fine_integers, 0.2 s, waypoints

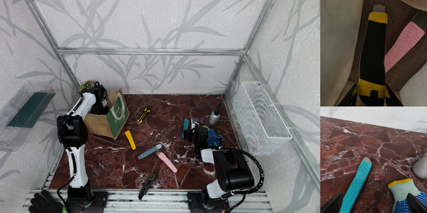R 383 -270 81, 87 0 -48, 7 -99 13, 95. L 447 314 95, 2 6 -100, 3 -100 -6, 40. Camera -120 -62 929, 63 0 -78, 1 -100 0
38253,-26988,8149,26377,1908,15534,9540,44696,31369,9474,-30769,-481,-332,3953

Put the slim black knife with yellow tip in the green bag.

38258,-26992,8165,26371,1904,15538,9540,44191,30982,9322,-30849,-732,-464,5194
